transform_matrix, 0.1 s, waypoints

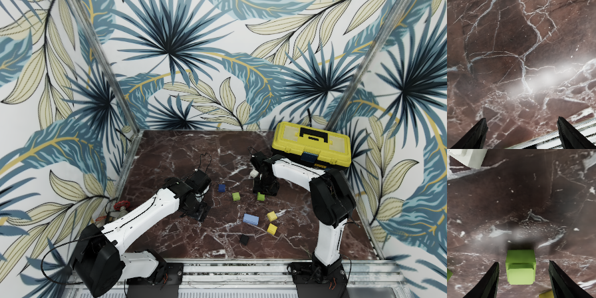R 313 -131 27, 0 1 -100, -14 -99 -1, 56. L 197 164 109, 15 -6 -99, -43 -90 -1, 78. Camera -111 60 885, 63 -1 -78, -1 -100 1
right matrix: 0.990 -0.142 -0.001 0.313 -0.142 -0.990 0.011 -0.131 -0.002 -0.010 -1.000 0.027; gripper: 0.056
left matrix: 0.890 -0.432 0.145 0.197 -0.428 -0.902 -0.058 0.164 0.156 -0.010 -0.988 0.109; gripper: 0.078

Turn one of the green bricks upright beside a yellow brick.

right matrix: 0.992 -0.128 -0.012 0.307 -0.128 -0.992 0.000 -0.131 -0.011 0.002 -1.000 0.015
left matrix: 0.892 -0.429 0.142 0.197 -0.424 -0.903 -0.065 0.163 0.156 -0.002 -0.988 0.109
